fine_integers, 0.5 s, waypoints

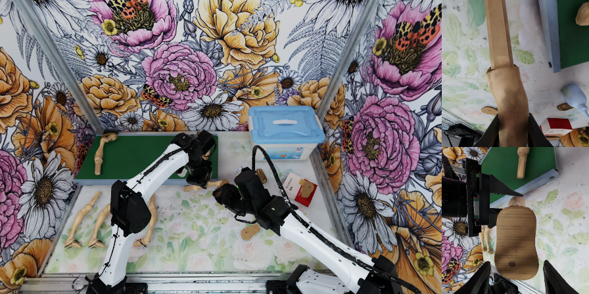R 257 -54 207, 49 60 -63, -12 -67 -73, 57. L 351 7 139, -3 -22 -97, 93 -35 5, 29. Camera -104 -49 901, 65 -1 -76, -1 -100 0
25726,-5410,20741,-22753,4000,-5436,5669,35130,694,13941,24444,16788,-2315,2904

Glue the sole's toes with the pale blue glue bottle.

28784,-9804,23706,-21907,484,-10391,5816,35230,862,14068,24543,16660,-2103,0
